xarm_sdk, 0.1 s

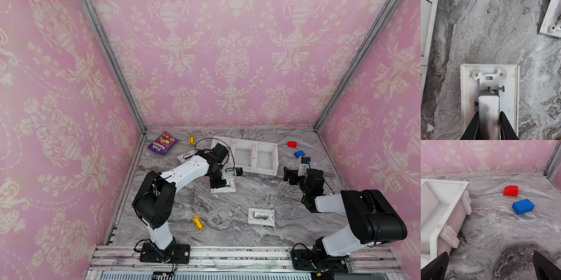R 381 -288 89, 91 2 -40, 1 -100 -2, 93. L 282 74 103, 9 -32 -94, -99 -12 -5, 21. Camera -134 88 897, 65 5 -76, 5 -100 -3
right.set_servo_cartesian([381.4, -287.7, 89.3, -177.3, -66.2, -1.8])
right.set_gripper_position(850)
left.set_servo_cartesian([282.4, 74.4, 103.4, -176.7, -19.2, -84.4])
left.set_gripper_position(189)

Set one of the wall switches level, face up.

right.set_servo_cartesian([364.0, -264.7, 102.6, -155.3, -62.0, -21.1])
left.set_servo_cartesian([287.1, 60.8, 114.5, -175.9, -31.7, -77.7])
left.set_gripper_position(0)
